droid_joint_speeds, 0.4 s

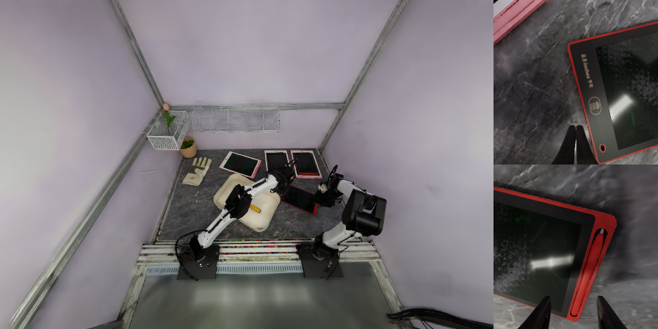R joints -24 95 55 -52 -11 -9, 253 -378 35, 4 19 -98, -26 -95 -19, 44. L joints -55 148 135 -55 -1 -13, 346 -170 35, 20 -30 -93, -66 -74 10, 0. Camera -110 62 879, 63 -1 -78, -1 -100 0

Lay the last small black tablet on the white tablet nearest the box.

[-0.01, 0.08, -0.09, 0.17, 0.00, -0.01, 0.52, 0.00, 0.05, -0.02, 0.06, 0.00, 0.00, 1.00]
